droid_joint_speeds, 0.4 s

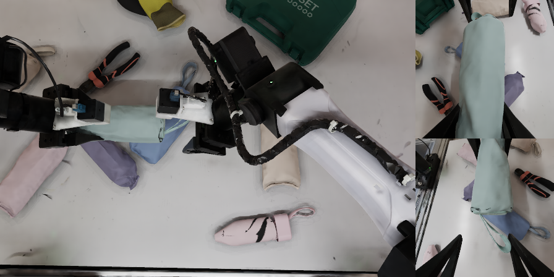R joints 34 114 88 -43 -37 -46, 310 32 122, -11 65 -75, 99 2 -13, 77. L joints 0 99 69 -57 38 90, 318 203 116, 7 -62 -78, -100 0 -8, 49. Camera 160 -4 737, 21 0 -98, 1 -100 0

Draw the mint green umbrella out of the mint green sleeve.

[0.11, 0.14, 0.19, 0.00, 0.05, 0.10, 0.21, 0.00, 0.00, 0.00, 0.00, 0.00, 0.00, 0.92]
